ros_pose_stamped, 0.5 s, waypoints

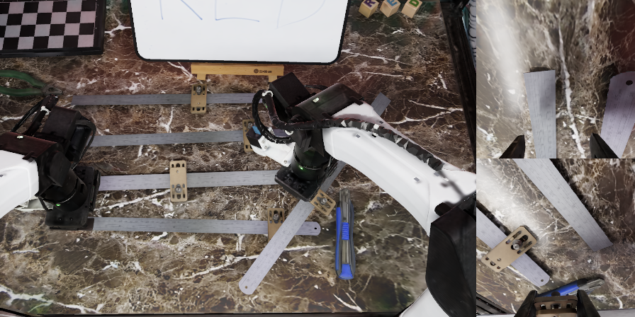R 257 -144 89, -6 -3 -100, 79 -61 -3, 32. L 226 239 48, -2 -4 -100, 100 -4 -1, 55. Camera 3 -14 839, 38 -2 -93, -1 -100 2
right_pose: {position: {x: 0.2573, y: -0.1437, z: 0.0894}, orientation: {x: 0.897, y: 0.441, z: -0.031, w: 0.001}}
right_gripper: {position: 0.0316}
left_pose: {position: {x: 0.2257, y: 0.2393, z: 0.0476}, orientation: {x: 0.720, y: 0.693, z: -0.018, w: 0.007}}
left_gripper: {position: 0.0554}

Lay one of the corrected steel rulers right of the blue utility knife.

right_pose: {position: {x: 0.3174, y: -0.2684, z: 0.0751}, orientation: {x: 0.727, y: 0.686, z: -0.008, w: 0.000}}
right_gripper: {position: 0.0000}
left_pose: {position: {x: 0.2259, y: 0.2392, z: 0.0477}, orientation: {x: 0.720, y: 0.693, z: -0.018, w: 0.008}}
left_gripper: {position: 0.0561}
